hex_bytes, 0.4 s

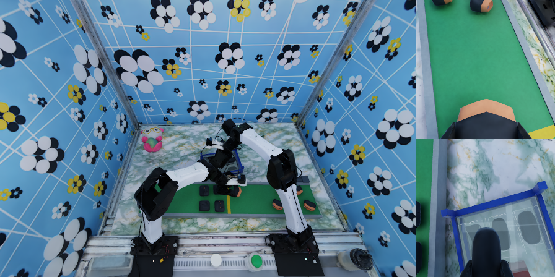R 39 779 501, -56 82 -13, 5 19 98, 23. L 121 801 328, 67 71 -22, -26 -5 -96, 52. Camera 893, -1 77 63, 100 1 0

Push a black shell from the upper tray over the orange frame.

79671E77A88F978B40E1076781D6F49E2888693964
